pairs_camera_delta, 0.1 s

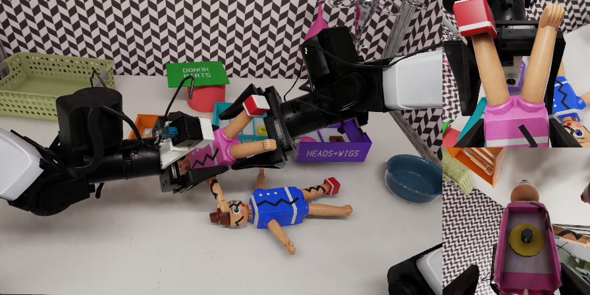R 20 -14 506, -90 31 31, 23 94 -25, 81. L -10 3 498, 91 -10 40, 21 94 -25, 61. Camera 480, 3 -76 -65

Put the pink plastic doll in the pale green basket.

R: position x=+1 y=+2 z=+1 rotation rx=+0.1 ry=+0.3 rz=-0.5 grip=-1 | L: position x=+3 y=-8 z=-6 rotation rx=+1.4 ry=+1.3 rz=-0.8 grip=-41
